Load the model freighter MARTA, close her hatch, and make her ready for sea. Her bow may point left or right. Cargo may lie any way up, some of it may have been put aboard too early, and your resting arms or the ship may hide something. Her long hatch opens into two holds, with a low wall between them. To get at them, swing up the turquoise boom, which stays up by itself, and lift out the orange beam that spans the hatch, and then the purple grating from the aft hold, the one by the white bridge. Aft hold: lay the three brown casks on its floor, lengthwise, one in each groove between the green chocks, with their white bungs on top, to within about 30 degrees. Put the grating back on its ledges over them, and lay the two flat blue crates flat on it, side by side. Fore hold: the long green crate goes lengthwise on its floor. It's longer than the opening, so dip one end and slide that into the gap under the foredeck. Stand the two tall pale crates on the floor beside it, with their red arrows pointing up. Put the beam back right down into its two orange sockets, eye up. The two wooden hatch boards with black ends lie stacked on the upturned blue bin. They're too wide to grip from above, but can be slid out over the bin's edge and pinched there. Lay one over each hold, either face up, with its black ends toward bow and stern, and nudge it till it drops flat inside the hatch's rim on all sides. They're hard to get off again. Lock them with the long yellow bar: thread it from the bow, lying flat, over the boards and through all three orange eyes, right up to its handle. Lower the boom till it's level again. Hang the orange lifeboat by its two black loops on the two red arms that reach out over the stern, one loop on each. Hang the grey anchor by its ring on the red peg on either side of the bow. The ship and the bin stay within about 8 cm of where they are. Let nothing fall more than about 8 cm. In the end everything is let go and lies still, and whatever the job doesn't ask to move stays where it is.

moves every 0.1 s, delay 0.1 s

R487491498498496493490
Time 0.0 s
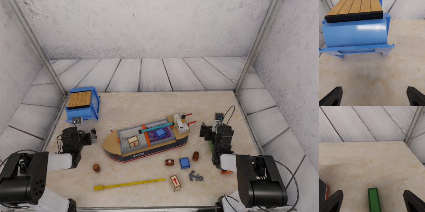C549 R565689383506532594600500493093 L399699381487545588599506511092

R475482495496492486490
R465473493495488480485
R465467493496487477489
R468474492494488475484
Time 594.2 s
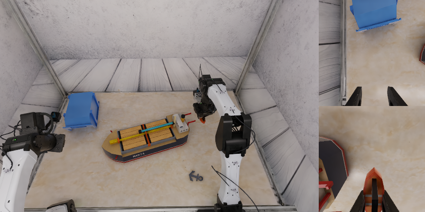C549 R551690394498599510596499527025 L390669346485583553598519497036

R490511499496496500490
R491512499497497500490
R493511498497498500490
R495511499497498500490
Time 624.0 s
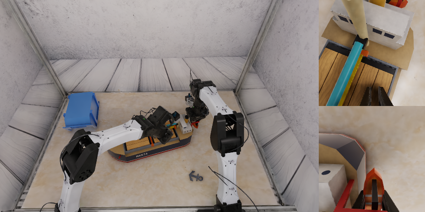C549 R543695390496600501595504531025 L509693369545582535562500422010

R500503500 L499504500
R499503500 L499504500
R501503501 L499504500
R503503501 L499504500
R504503501 L499504500
R505503502 L499504500
R507503502 L499504500
R508503502 L499504500
R509503503 L499504500
R511503503 L499504500
R512503504 L499504500
R514503504 L499504500
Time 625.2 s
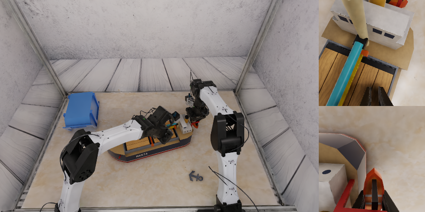C549 R543695390495600501595505532025 L509693369545582535562500422009

R514503505 L499504500
R515503505 L499504500
R515503505501502498490 L499504500
R515503505502502498490 L499504500
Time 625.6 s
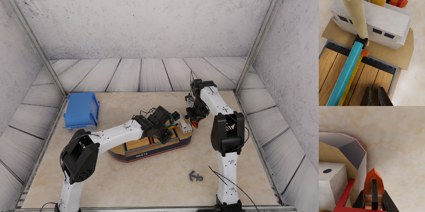C549 R543695390494600501594506533025 L509693369545582535562500422009

R515503505502502497490 L499504500
R514503505502502497490 L499504500
R514503505502502497490 L499504500
R513503505502502497490 L499504500
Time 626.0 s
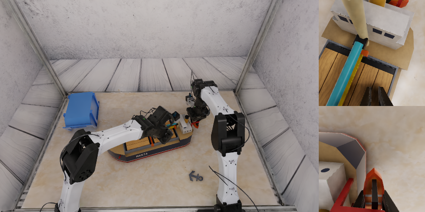C549 R545695391494600501595505532025 L509693369545582535562500422009

R508503504 L499504500
R498504502 L499504500
R490509499498497501490 L499504500
R489513497496497502490 L499504500
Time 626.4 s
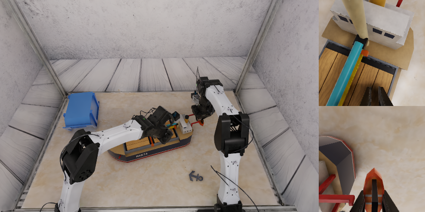C549 R550693393498600507596500529025 L509693369545582535562500422009

R490514497496498502490 L499504500
R491513497496498502490 L499504500
R493513497496499502490 L499504500
R495512496496500502490 L499504500
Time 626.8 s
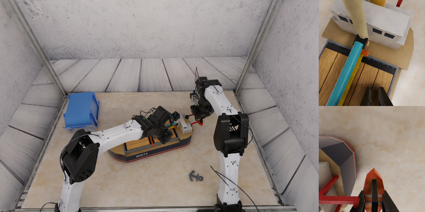C549 R549693393497600506595501530025 L509693369545582535562500422009

R498509497497500501490 L499504500
R499504498 L499504500
L499504500
L499504500
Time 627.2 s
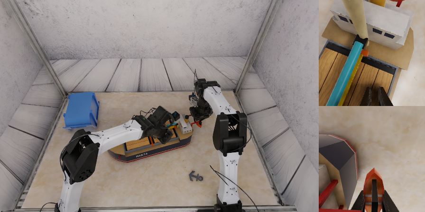C549 R548696392497600503595502530025 L509693369545582535562500422009

L499504500
R500497499 L499504500
R500494499 L499504500
R500492498499501500490 L499504500
R501490498 L499504500
R501489498 L499504500
R501490499 L499504500
R501491499499502500490 L499504500
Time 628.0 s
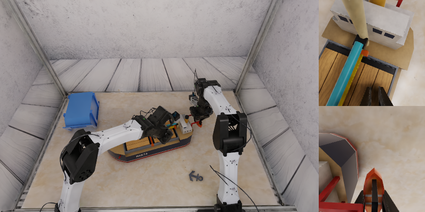C549 R548695391497600502595503530025 L509693369545582535562500422009

R500491499 L499504500
R500491500 L499504500
R501492500 L499504500
R501493500 L499504500
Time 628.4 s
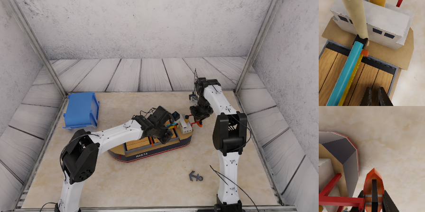C549 R548693391497600501595503530025 L509693369545582535562500422009

R500494501 L499504500
R500495501 L499504500
R500494501 L499504500
R500495501 L499504500
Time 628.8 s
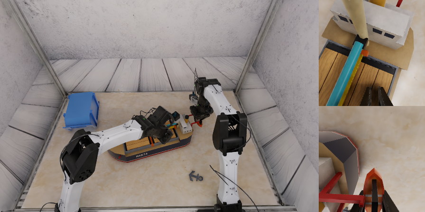C549 R548693391497600501595503530025 L509693369545582535562500422009

R500497500 L499504500
L499504500
L499504500
L499504500
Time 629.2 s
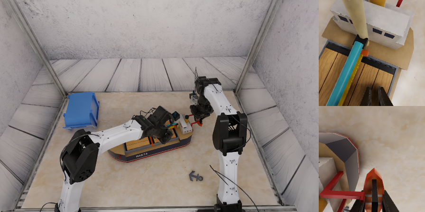C549 R548692391496600502596503529025 L509693369545582535562500422009

L499504500
L499504500
L499504500
L499504500
R499500500 L499504500
R497500499 L499504500
R495500499 L499504500
R493500498 L499504500
R493500498 L499504500
R494500497 L499504500
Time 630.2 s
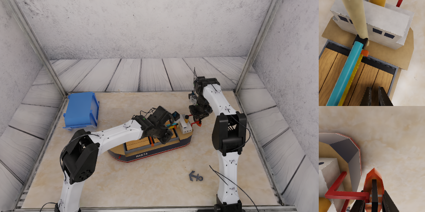C549 R546692391496600501596503529025 L509693369545582535562500422009

R495500497 L499504500
R495500497 L499504500
R495499498 L499504500
R495498498 L499504500
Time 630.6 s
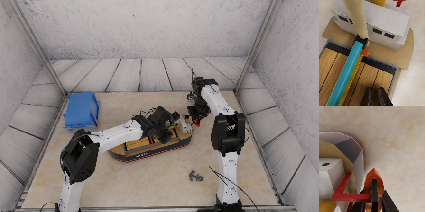C549 R545692390497600501596503529025 L509693369545582535562500422009

R497498499 L499504500
R497498499 L499504500
R499498499 L499504500
R500498499 L499504500
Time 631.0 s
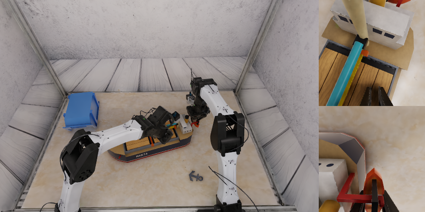C549 R544693390497600500596503529025 L509693369545582535562500422009

R500498499 L499504500
R500496500 L499504500
R500496501 L499504500
R500496501 L499504500
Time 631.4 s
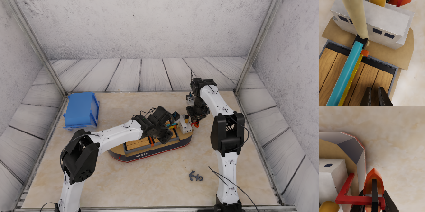C549 R544693390497600500596503529025 L509693369545582535562500422009

R500496501 L499504500
R500496500 L499504500
R500496500 L499504500
R500498500 L499504500
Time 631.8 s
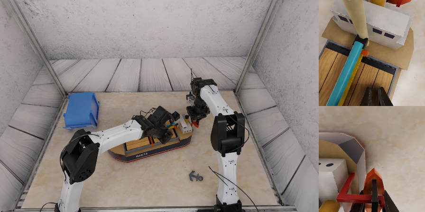C549 R544692390496600501596503529025 L509693369545582535562500422009

L499504500
L499504500
L499504500
R501502501 L499504500
R500504501 L499504500
R500505501 L499504500
R500506501 L499504500
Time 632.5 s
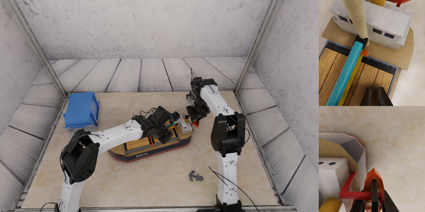C549 R543692390496600502596503529025 L509693369545582535562500422009

R500505500 L499504500
R500504500 L499504500
R500503500 L499504500
L499504500
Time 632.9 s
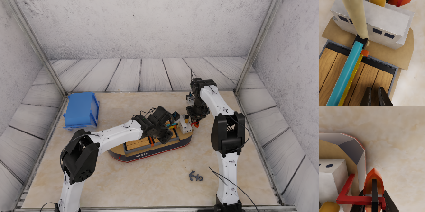C549 R543693390496600502596503529025 L509693369545582535562500422009

L499504500
L499504500
L499504500
L499504500
L499504500
L499504500
L499504500
L499504500
L499504500
R501501500500500499514 L499504500
R501501500500500499512 L499504500
R500501500500500500509 L499504500
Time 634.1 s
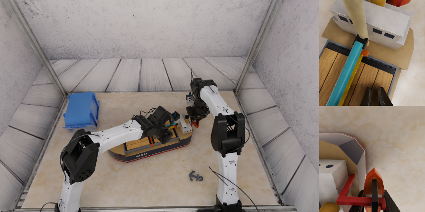C549 R543693390496600502596503529036 L509693369545582535562500422009

L499504500
L499504500
L499504500
R501495499 L499499500499500501500
R501490498499500500500 L498494499
R501480498 L498483499
R501471499 L498474499
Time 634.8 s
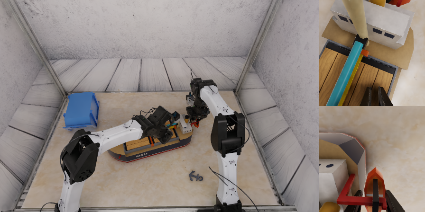C549 R543692390496600502596503529036 L509693369544583534562500422009

R500470496499505501500 L493466501500497500500
R500475489497510501500 L489458504503494497500
R500483482495515502494 L479457506506491494500
R499484480495517503494 L470454504507488493500
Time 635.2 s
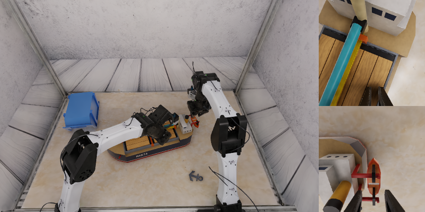C549 R543683389496600503597503522034 L504693365537588529563499422009

R498480481497518503500 L464453505509485492500
R498477480499519504495 L464452510510483490500
R497479479499519505495 L467450514513483488500
R497481479498519505500 L468448516514483487500
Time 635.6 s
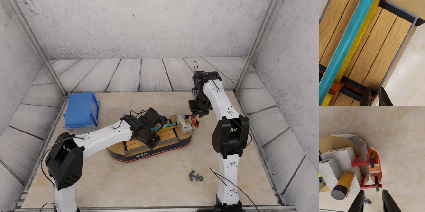C549 R544678385495600503600505505027 L488693359527592528572500430009

R497486484498515504500 L481448519515486487500
R497488485498515504500 L483448519516486487500
R497489483498515504500 L480449518516486487500
R497487481498517505500 L472450516516484487500
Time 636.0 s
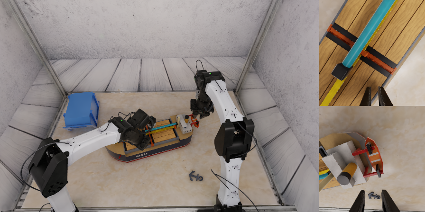C549 R543675381493600503599507490027 L476692356522592531579502439009

R497487485499513504500 L481449520516487487500
R497488485499514504492 L481450520517487487500
R497491484499515504492 L478453518516486488500
R497492481498517505495 L469455515516485489500
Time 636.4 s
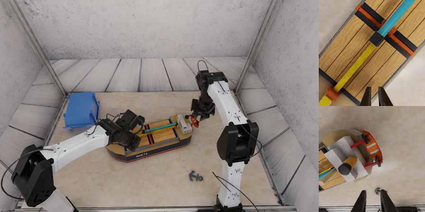C549 R543673376491600502597509476020 L465689355518592535585503448009

R497491487500514504500 L479453518516487489500
R496491488500515504500 L479453518517487489500
R497494488500516505500 L476456517517487489500
R497496484499517505500 L467457514516485490500
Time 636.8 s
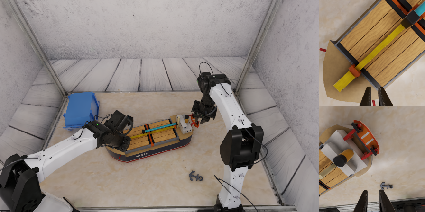C549 R543672371489599502592511461019 L454687353514592537590503457009

R497495489500513504500 L477457517517487490500
R497494490501514504500 L478456517517488491500
R497496489500515504500 L474459516517487491500
R497498484499517505500 L465459514517485492500
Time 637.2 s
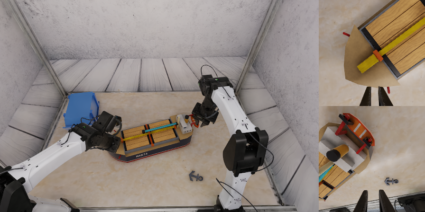C549 R543671367487599502585513449019 L443685351510592539595504468009

R497496489500514504500 L475460516517488492500
R497495489500514504500 L475460516517489493500
R498496488500515504500 L472462516517488493500
R498498484499517505500 L463461514517486494500
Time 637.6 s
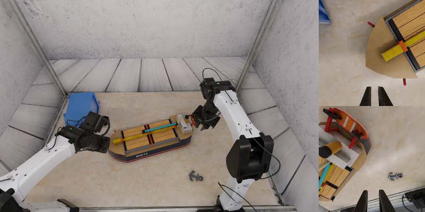C549 R542671362485599503576514437019 L431683349505592540598504480009

R498497488499513504500 L475461515518490494500
R498496489500514504500 L475461515518491495500
R498497488499515504500 L472463514518491496500
R498499483498517505500 L463463513518489496500
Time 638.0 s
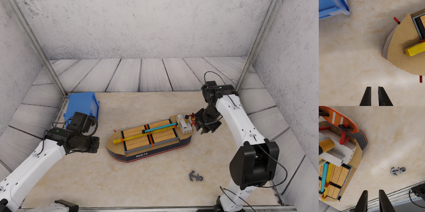C549 R542671357482598503567515427019 L420681347499591541600504493009

R498497489499514504500 L474463515518492496500
R498497489499514504500 L474463515518493497500
R498498488498515504500 L471463515518492497500
R499500483497517504500 L462461514519490498500
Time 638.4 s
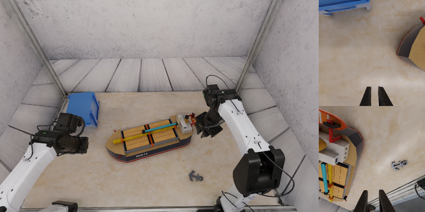C549 R542671353480598504555515418019 L409680345495592540600503504009

R499498488498513504500 L472461515520493499500
R498499488499513504500 L472461515520494500500
R498501488498514504500 L468461515520492501500
R499504484497516504500 L459460514520489502500
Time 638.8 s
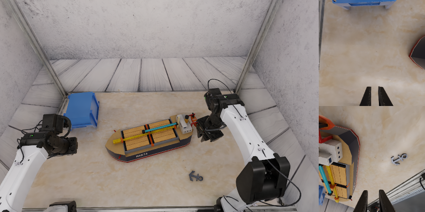C549 R542671348478597505543514411019 L398679342491592539599502516009

R499502488498513504500 L466459517520492503500
R499509485497517505500 L481459520520497503500
R498517481496521506500 L491458524521501504500
R498527476495524506500 L495459525521501504500
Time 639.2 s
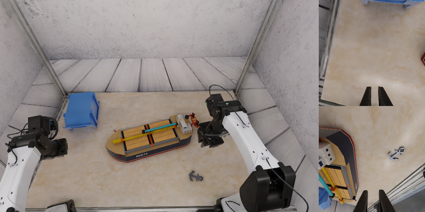C549 R541675341476597504529511405019 L392679340489592537597502524009

R497530478496526507500 L494459525521501504500
R497522489498521506500 L494459525521500505500
R497524493498520506500 L494459525521500505500
R497527495499519505500 L494463524519500504500
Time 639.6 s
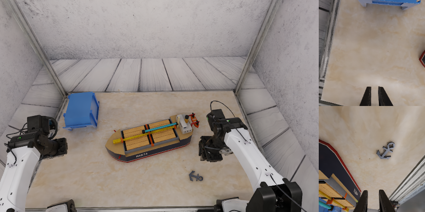C549 R541684333472596505508507401019 L391675341488590542597502523009

R497531491498518505500 L494473520515500503500
R498527492498516505500 L495485516510500502500
R498521496499513504500 L497493511506500502500
R498518497499511504500 L498496508504500501500
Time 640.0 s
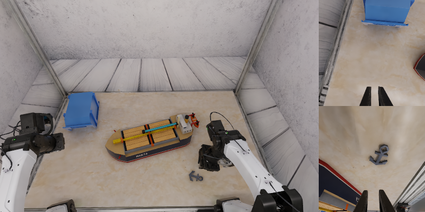C549 R541694328470595505493503400019 L390669345486584552597501524009

R499514498499509503500 L499498504
R499511498499507503500
R500509499500506502500
R500508499500505502500
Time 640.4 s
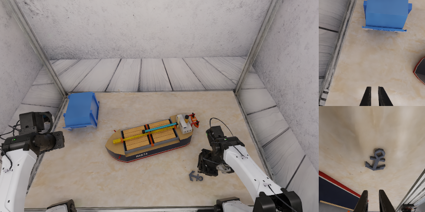C549 R541699326469595506486502401019 L390668347485583554597502524009

R500507498499505502500 L501502499
R500507498499505502500 L501502499
R500508498499505502500 L501502499
R500506498499504501500 L500502499
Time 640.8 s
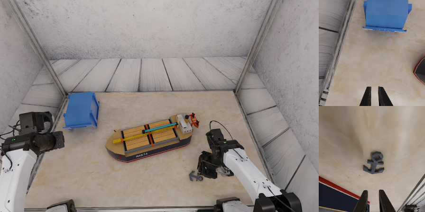C549 R540702325469595506482501402019 L390668347485583554597501524009

R500502500499503501500 L500502499
L500502499
L500502499
L500502499
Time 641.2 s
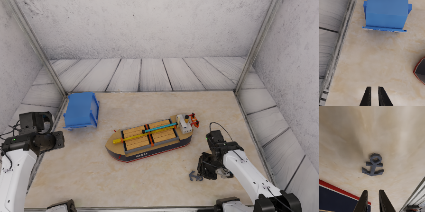C549 R540702325469595507480501402019 L390668347485583554597501524009

L500502499
L501502499
L501502499
L500502499
L500502499
hold
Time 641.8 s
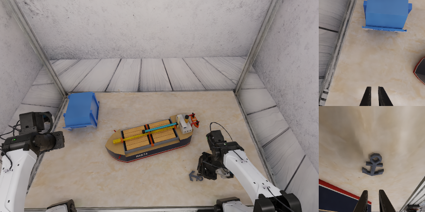C549 R540702325468594507480500402019 L390668347486583554597501524009

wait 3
R499506503501500501500
R498513506503500501500
R497519506
R496523504
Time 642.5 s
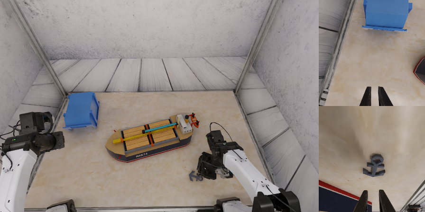C549 R540705326467594507479500402019 L390669347486583554597501524009

R495521503
R495519503501500500500
R495516502
R496512502
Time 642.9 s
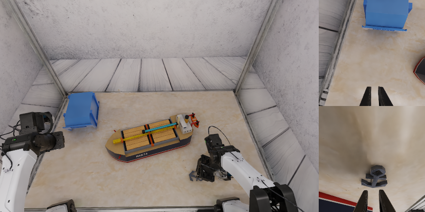C549 R540711326467594507478499402019 L390669346486583554597501524009

R497510500
R497510499
R497511497
R497511497499498500500
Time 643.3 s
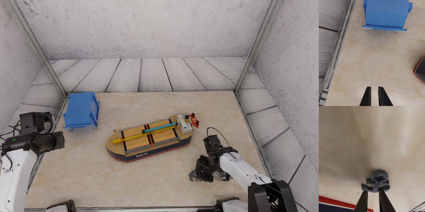C549 R539713326467594508478500403019 L390669346486583553597501524009

R498510497
R498509498
R498507497
R499506497
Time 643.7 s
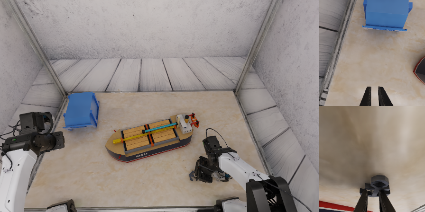C549 R539715326467594507478499402019 L390669346486583553597501524009

R499505496
R499504497
R499504497
R499504497
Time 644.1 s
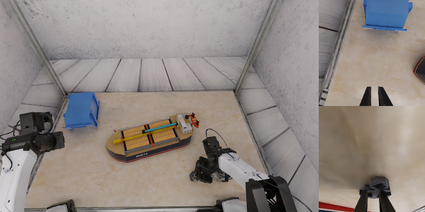C549 R539715326467594507478499402019 L390669346486583553597501524009

R499503498
R500502499
hold
hold
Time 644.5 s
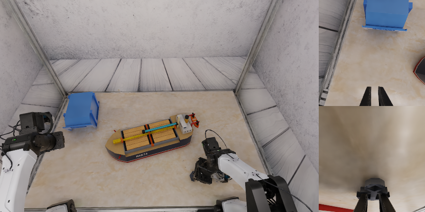C549 R538716325467594506479499402019 L390669346486583553597501524009

hold
R500500500500500499481
R500500500500500499481
R501500500500500499493
R501500501500500500493
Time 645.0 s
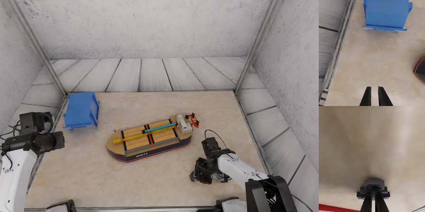C549 R538716325466594506480499402007 L390669346486583553597501524009

R501500500500500499493
R501496500
R501492499
R501485499
R501477500
R500475503
R500477503
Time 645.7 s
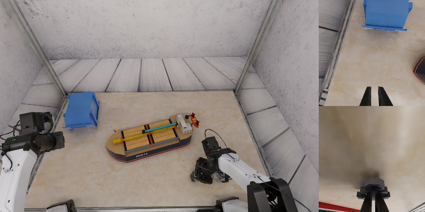C549 R538712326467594506480500402007 L390669346486583553597501524009

R500485499
R500490498
R500491500
R500491502
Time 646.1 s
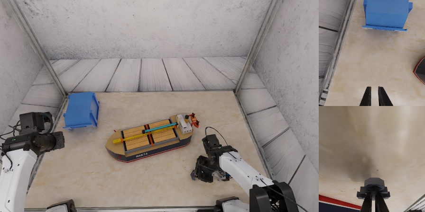C549 R538710325468595505480498402007 L390669346486583553597501524009

R500491503
R499491504
R499493504
R500496502
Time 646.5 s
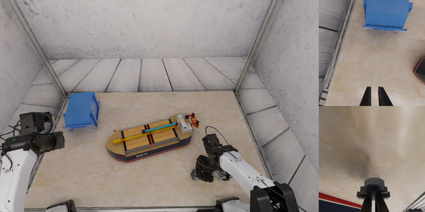C549 R538709325468594506480499402007 L390669346486583553597501524009

hold
hold
hold
hold
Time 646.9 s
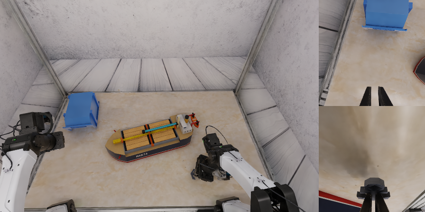C549 R538708325468594506480499402007 L390669346486583553597501524009

hold
R494494508501495495493
R489488515502488489493
R481483520503484484493
R479483519503483482493
